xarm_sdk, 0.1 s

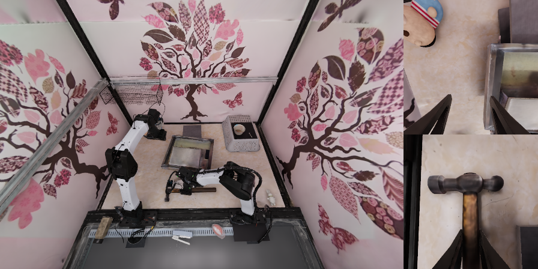R 148 76 20, -2 48 -88, 100 1 -2, 28. L 438 224 182, 26 -4 -96, -16 -99 0, 68. Camera -139 -58 899, 65 0 -76, -2 -100 -1
right.set_servo_cartesian([147.7, 76.3, 20.4, -178.8, -28.9, 90.2])
right.set_gripper_position(253)
left.set_servo_cartesian([437.5, 224.4, 181.8, -179.9, -15.3, -9.3])
left.set_gripper_position(614)

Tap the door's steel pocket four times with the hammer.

right.set_servo_cartesian([149.0, 75.1, 22.5, -179.4, -28.7, 90.4])
right.set_gripper_position(0)
left.set_servo_cartesian([437.2, 224.5, 181.7, -179.8, -15.3, -9.2])
left.set_gripper_position(623)
